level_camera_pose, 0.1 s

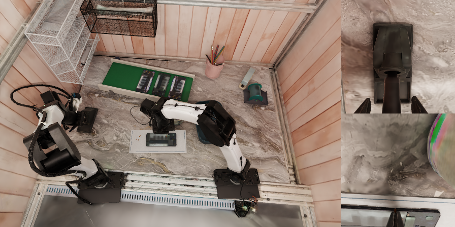R -29 916 373, 2 100 -2, 100 -2 8, 1. L -439 868 416, 4 95 32, 99 -1 -11, 48. Camera 942, 0 89 46, 100 0 0
R493729343502600498600498508001 L390717354504595532599499489048

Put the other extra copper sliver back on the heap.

R491726344499600500600501508000 L390717354504594533599500489048
